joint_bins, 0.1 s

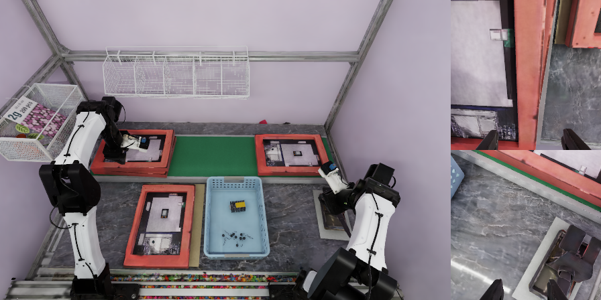R joints -36 72 61 -59 -28 -58, 265 -399 170, 51 19 -84, 43 -90 6, 35. L joints 2 126 127 -86 -1 91, 443 322 154, 8 1 -100, -100 -2 -8, 56. Camera -108 -61 873, 63 0 -78, 0 -100 1

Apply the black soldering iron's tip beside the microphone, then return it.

103 115 116 126 124 121 96 128 128 128 128 128 128 155
